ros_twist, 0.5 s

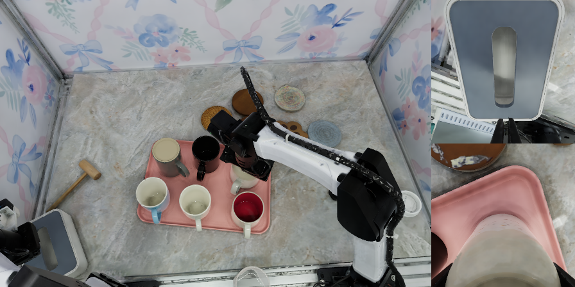R 315 -51 77, 16 -12 -98, -53 -85 2, 89. L 107 477 128, -1 -1 -100, 46 -89 1, 3. Camera -1 58 834, 46 -3 -89, -7 -100 0

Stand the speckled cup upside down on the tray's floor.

right_twist: {linear: {x: 0.000, y: 0.000, z: -0.008}, angular: {x: 0.00, y: -0.01, z: 0.00}}
right_gripper: {position: 0.093}
left_twist: {linear: {x: 0.000, y: 0.000, z: 0.000}, angular: {x: 0.00, y: 0.00, z: 0.00}}
left_gripper: {position: 0.002}
